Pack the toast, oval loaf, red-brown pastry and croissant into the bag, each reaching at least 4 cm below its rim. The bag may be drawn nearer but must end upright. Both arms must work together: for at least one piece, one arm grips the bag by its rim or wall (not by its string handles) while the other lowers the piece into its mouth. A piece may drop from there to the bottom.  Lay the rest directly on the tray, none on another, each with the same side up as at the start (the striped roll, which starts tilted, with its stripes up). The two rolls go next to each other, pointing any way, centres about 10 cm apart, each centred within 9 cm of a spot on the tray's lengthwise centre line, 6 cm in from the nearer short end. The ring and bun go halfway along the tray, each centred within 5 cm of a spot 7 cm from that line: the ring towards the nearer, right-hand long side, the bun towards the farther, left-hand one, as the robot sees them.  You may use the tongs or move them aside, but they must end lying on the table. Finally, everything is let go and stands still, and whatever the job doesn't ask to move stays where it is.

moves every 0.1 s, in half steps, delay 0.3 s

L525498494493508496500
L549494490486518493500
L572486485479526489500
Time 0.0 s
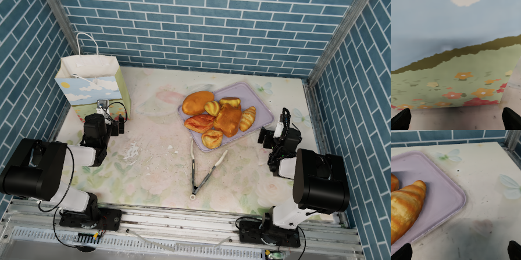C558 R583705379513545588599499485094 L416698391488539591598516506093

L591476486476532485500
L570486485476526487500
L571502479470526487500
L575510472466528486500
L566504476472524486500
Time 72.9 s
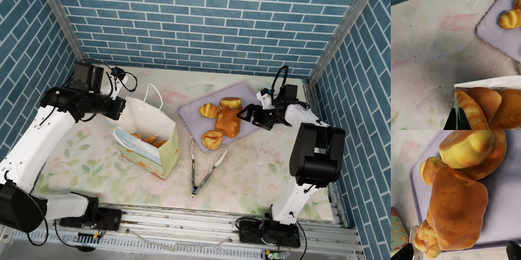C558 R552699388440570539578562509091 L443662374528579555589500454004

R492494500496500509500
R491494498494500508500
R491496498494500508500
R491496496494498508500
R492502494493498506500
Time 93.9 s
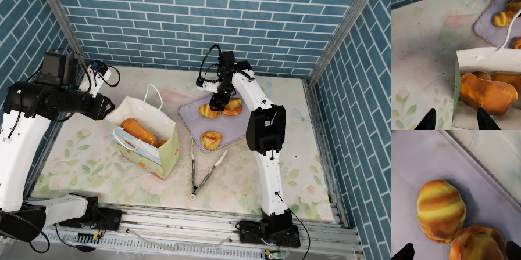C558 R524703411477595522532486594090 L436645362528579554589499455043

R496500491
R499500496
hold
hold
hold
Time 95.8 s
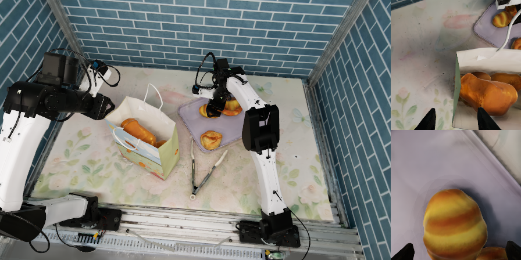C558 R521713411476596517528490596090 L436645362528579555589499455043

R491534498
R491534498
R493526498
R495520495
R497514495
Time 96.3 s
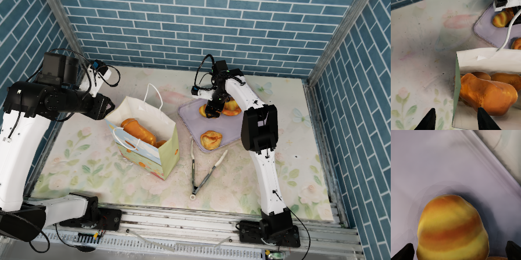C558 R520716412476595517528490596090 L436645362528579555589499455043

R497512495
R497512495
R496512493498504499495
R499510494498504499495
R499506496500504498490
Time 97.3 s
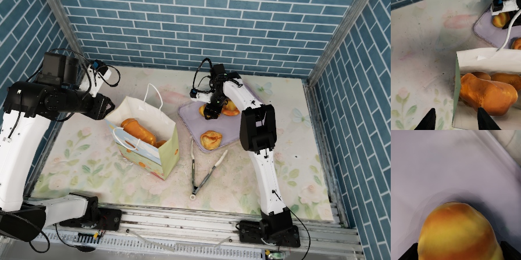C558 R519719411476596516529492595075 L436645362528579555589499455043

R504492501502500500490
R502492501502500500490
R502492501502500500490
R502492501502500500490
R502492501502500500490
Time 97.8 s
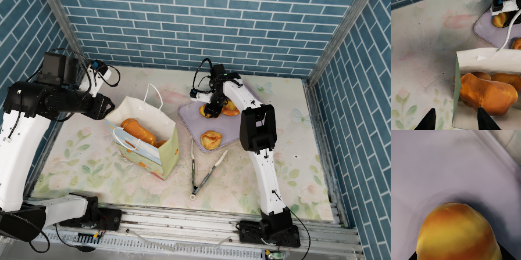C558 R519720411476596516529492595060 L436645362528579555589499455043

R502492501502500500495
R502492500502500500495
R500492500502500500495
R500492500502500500505
R500492502
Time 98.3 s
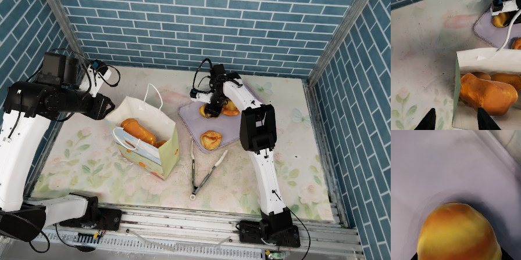C558 R519720411476596516529491595059 L436645362528579555589499455043

R500494502
R498494500
R498494500
R498494500
R499494502
R498496500
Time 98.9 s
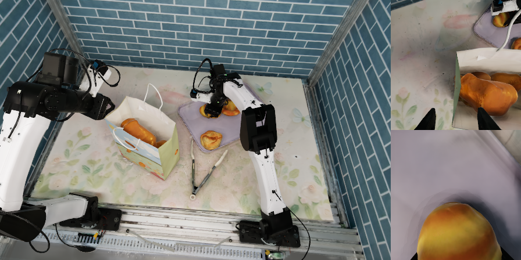C558 R519719411477596516530491595059 L436645362528579555589499455043

hold
hold
hold
hold
hold
hold
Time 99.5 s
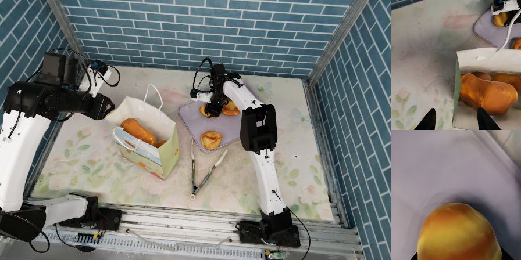C558 R519719411477596517530490595059 L436645362528579555589500455043

R498474500
R498450499
R482418494504502501500
R465400492509504504500
R441426477506508501500
R419454472504510499500
R424484475501510498500
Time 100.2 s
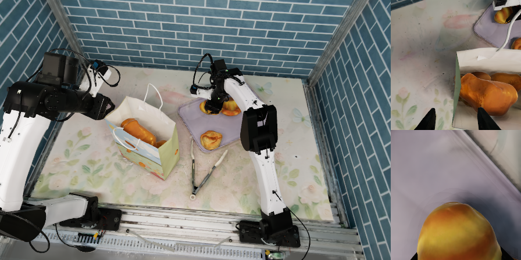C558 R518710411476595519530488595059 L436645362528579555589500455043

R440522479495512495500
R463542490492514494500
R477546499492514494500
R491564504492512492500
R496582501489508490500
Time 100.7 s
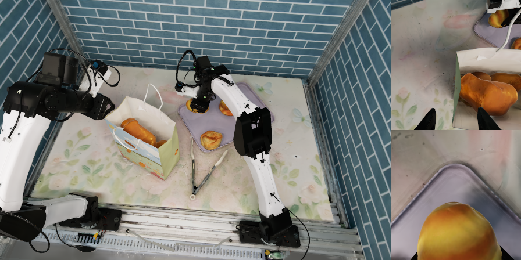C558 R502703405475594522531486594059 L436645362528579555589500455043

R498586499490506492500
R496576499492504494500
R494574499492504494500
R495566503495502495500
R495568503495502495500
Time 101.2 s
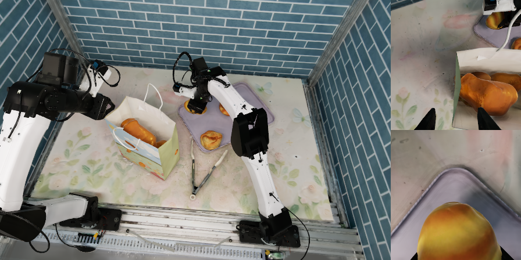C558 R502707406478595522535487593059 L436645362528579555589500455044

R496576501493502496500
R498576499493502496500
R498576500493502496500
R498570500493502496500
R496560501495502495500
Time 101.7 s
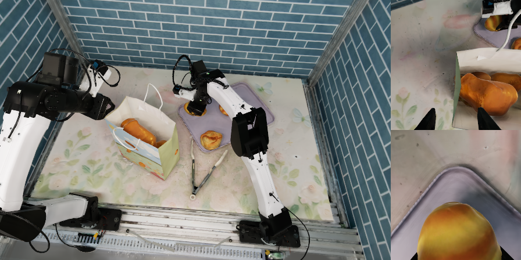C558 R502709406478595522535487593059 L436645362528579555589500455044

R498558500495502495500
R498558499493502496500
R497556497493502496500
R498554499493502496500
R499548496493502496500
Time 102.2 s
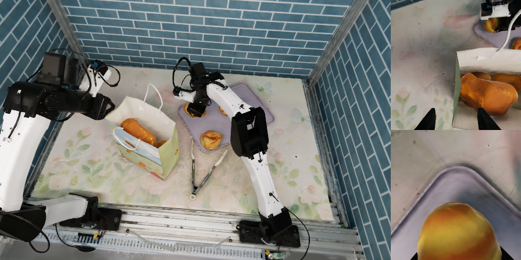C558 R502711406478595522535486593059 L436645362528579555589500455044

R499532496495502495500
R500510498
R499494502
R499490502
R499490502
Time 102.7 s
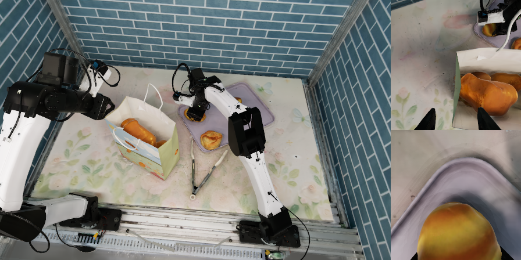C558 R502719406480596519536489593059 L436645362528579555589500455044

R499490502
R499492502
R500494500
hold
hold
hold
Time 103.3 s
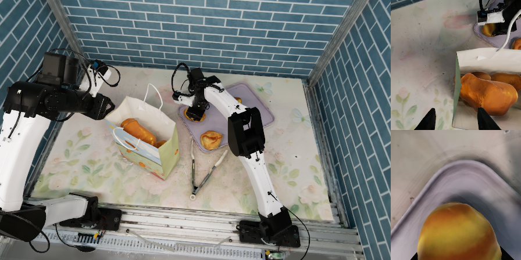C558 R502719406481596520536488592059 L436645362528579555589500455044

R501498498500500500521
R500498500500500500521
R500498500500500500514
hold
hold
hold
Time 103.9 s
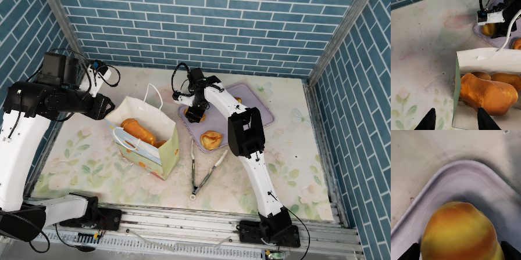C558 R502719406481596519536489592079 L436645362528579555589500455044

R503476497
R504454493
R515426492
R525402494
R552406502505500505500
R576418509506498507500
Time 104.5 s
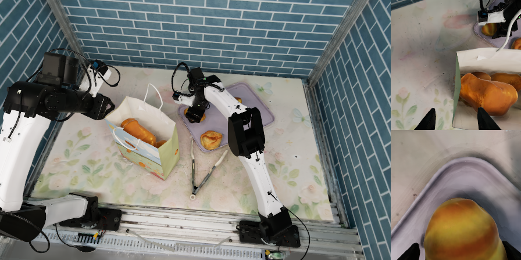C558 R502717405481597518536490593079 L436645362528579555589500455044

R585440513504498509500
R594464515502496508500
R587480510500494508500
R580480508502490510500
R578472510505488511500
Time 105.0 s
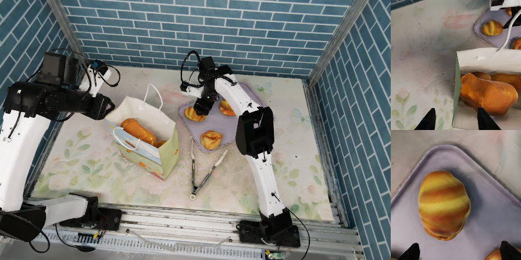C558 R514704407480596521539488591079 L436645362528579555589500455044

R582462515507488513500
R580458518509490512500
R575462513507490513500
R564462509507490511500
R549460509507488511500
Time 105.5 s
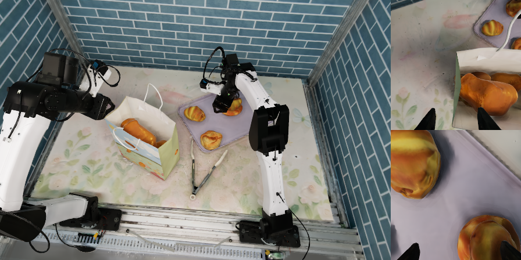C558 R532704410476595519538491592079 L436645362528579555589500455044

R537462508507490511500
R521472501504490509500
R518486498500492508500
R516490498500492508500
R519490502502494508500
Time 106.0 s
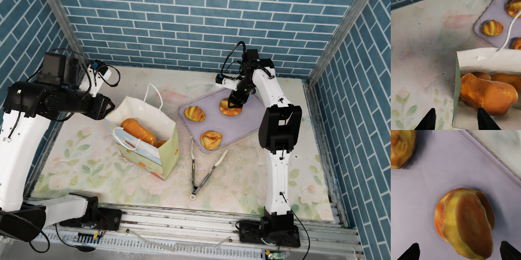C558 R543700413473594522537489592079 L436645362528579555589500455044

R521498501499494506500
R522502499498496507500
R518502500498496507500
R518510500498496507500
R512514497495496505500
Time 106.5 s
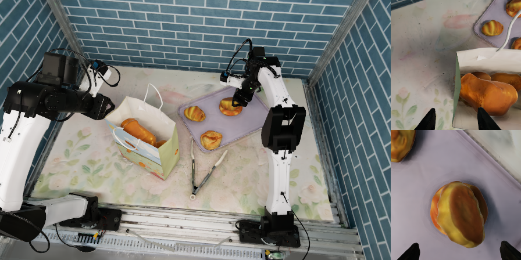C558 R547697413471593523536488593079 L436645362528579555589500455044

R508516498495496505500
R503516497495496505500
R501518498495496505500
R501520498495496505500
R501520498495496505500
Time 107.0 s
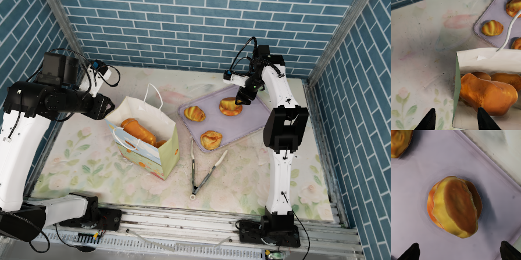C558 R549695413471593524536488593079 L436645362528579555589500455044

R502518500497498505500
R502510500
hold
hold
hold
